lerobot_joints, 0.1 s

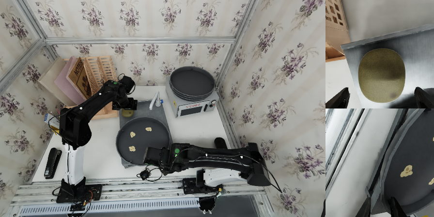R joints 76 66 51 -60 17 -47, 96 -92 131, 36 19 -91, 78 49 40, 24. L joints -29 124 115 -68 -6 -25, 421 92 130, 26 -1 -97, -5 -100 -1, 87. Camera -151 -71 844, 62 -6 -78, -7 -100 2
{"right_j1.pos": 75.7, "right_j2.pos": 66.2, "right_j3.pos": 51.4, "right_j4.pos": -59.6, "right_j5.pos": 16.8, "right_j6.pos": -47.0, "right_grip.pos": 27, "left_j1.pos": -29.2, "left_j2.pos": 123.6, "left_j3.pos": 114.7, "left_j4.pos": -67.8, "left_j5.pos": -6.2, "left_j6.pos": -25.1, "left_grip.pos": 99}

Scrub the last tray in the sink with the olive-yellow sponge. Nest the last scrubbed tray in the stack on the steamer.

{"right_j1.pos": 74.7, "right_j2.pos": 66.9, "right_j3.pos": 49.6, "right_j4.pos": -56.0, "right_j5.pos": 16.2, "right_j6.pos": -48.9, "right_grip.pos": 28, "left_j1.pos": -29.0, "left_j2.pos": 124.4, "left_j3.pos": 112.7, "left_j4.pos": -64.8, "left_j5.pos": -6.3, "left_j6.pos": -25.2, "left_grip.pos": 100}
